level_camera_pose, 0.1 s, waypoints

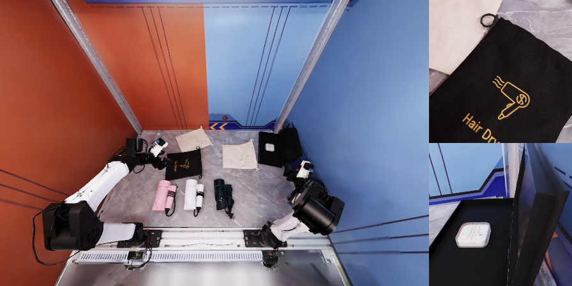R 456 667 387, 12 11 99, 99 9 -13, 75. L -279 619 422, 54 65 53, 71 -1 -70, 84. Camera 793, 0 76 65, 100 1 0
R614667347512511599599509487075 L430655356554565553571499430084

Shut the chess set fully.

R618665347506507600598516493075 L430654356554565553571499430085
